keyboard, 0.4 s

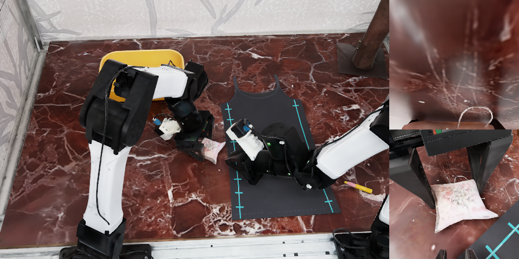R 97 849 558, -69 57 46, 59 6 80, 19. L 26 869 607, 36 92 -13, 35 0 94, 60. Camera 883, 0 79 61, 100 0 0

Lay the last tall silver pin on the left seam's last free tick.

R> a1 f8 w4 i4 q3 j2 L> x18
